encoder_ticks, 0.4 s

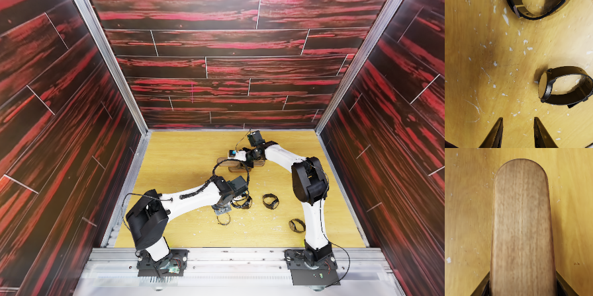R joints 23 126 96 -32 -27 -62, 445 -25 66, 19 58 -79, 98 -3 22, 49. L joints -57 96 68 -60 -15 14, 206 77 92, 25 11 -96, -91 -32 -27, 33. Camera -107 56 889, 62 0 -78, 0 -100 0
2312,3482,3140,1681,1744,1345,49,1401,3136,2825,1370,1876,2208,33

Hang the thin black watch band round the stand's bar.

2311,3488,3142,1701,1726,1332,34,1376,3188,2883,1284,1903,2237,32
